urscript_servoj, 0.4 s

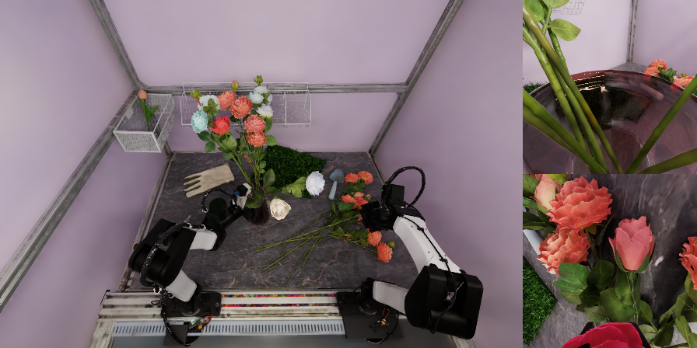R joints -13 69 45 -39 -10 63, 286 -341 109, 47 7 -88, -84 -25 -47, 26. L joints -24 91 25 63 25 1, 346 76 171, 66 -75 -6, -75 -66 1, 66. Camera -120 59 880, 63 0 -78, -1 -100 0
servoj([-0.2214, 1.2097, 0.7882, -0.6739, -0.1701, 1.1030]) # right
rq_move(183) # right
servoj([-0.4146, 1.5937, 0.4384, 1.0989, 0.4440, 0.0235]) # left
rq_move(76) # left

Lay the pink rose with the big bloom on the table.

servoj([-0.2366, 1.3854, 0.6704, -0.4741, -0.1895, 1.1116]) # right
rq_move(196) # right
rq_move(83) # left
